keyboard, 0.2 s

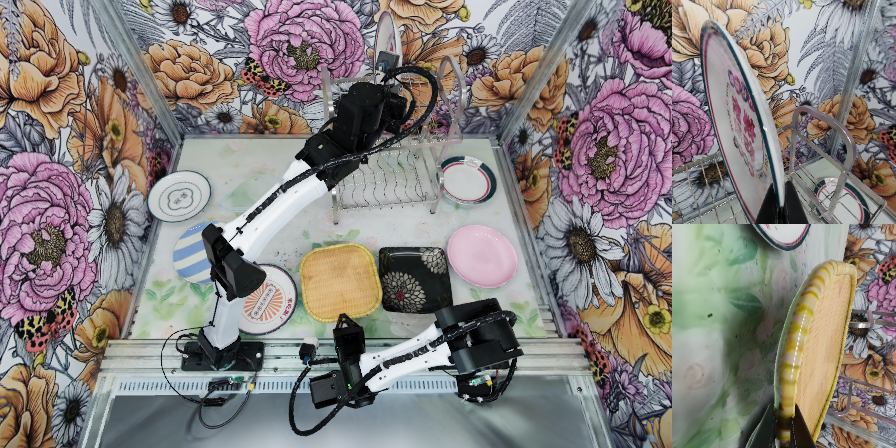R 24 864 225, -17 48 86, -9 -88 47, 10. L 122 486 594, 47 7 88, 88 -1 -47, 5. Camera 951, 1 87 50, 100 -1 0

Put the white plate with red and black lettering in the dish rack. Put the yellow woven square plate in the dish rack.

R> x10 L> f3 w1 x5
